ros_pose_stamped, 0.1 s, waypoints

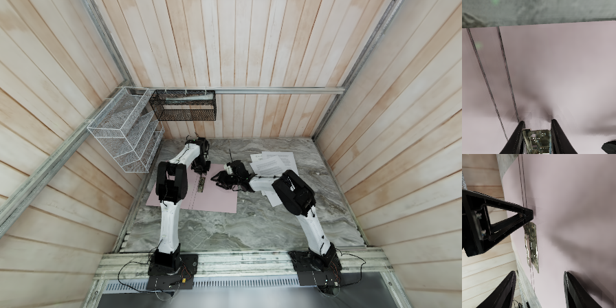R 381 142 33, 19 87 -46, -10 -45 -89, 51. L 444 218 19, -2 -2 -100, -14 -99 2, 28. Camera -50 62 802, 63 -1 -77, -2 -100 0
right_pose: {position: {x: 0.3806, y: 0.1424, z: 0.0328}, orientation: {x: -0.850, y: 0.091, z: -0.057, w: 0.515}}
right_gripper: {position: 0.0513}
left_pose: {position: {x: 0.4443, y: 0.2179, z: 0.0186}, orientation: {x: 0.997, y: -0.070, z: -0.008, w: 0.011}}
left_gripper: {position: 0.0275}

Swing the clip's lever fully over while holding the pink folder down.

right_pose: {position: {x: 0.3827, y: 0.1372, z: 0.0222}, orientation: {x: -0.857, y: 0.105, z: -0.067, w: 0.501}}
right_gripper: {position: 0.0520}
left_pose: {position: {x: 0.4644, y: 0.2235, z: 0.0205}, orientation: {x: 0.997, y: -0.063, z: 0.040, w: 0.002}}
left_gripper: {position: 0.0278}
